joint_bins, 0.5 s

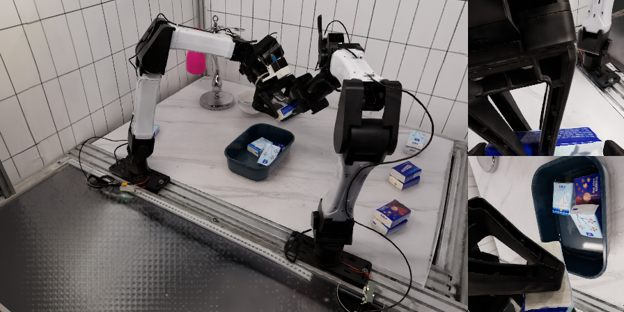R joints 28 79 76 -57 -29 51, 254 -77 237, 16 64 -75, -20 -72 -66, 17. L joints -36 105 88 -40 62 62, 252 -64 234, -33 -86 -38, -91 40 -14, 88. Camera -589 -391 718, 69 41 -59, 52 -86 1

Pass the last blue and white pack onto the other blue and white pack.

128 128 128 127 128 128 29 128 129 129 127 130 128 254
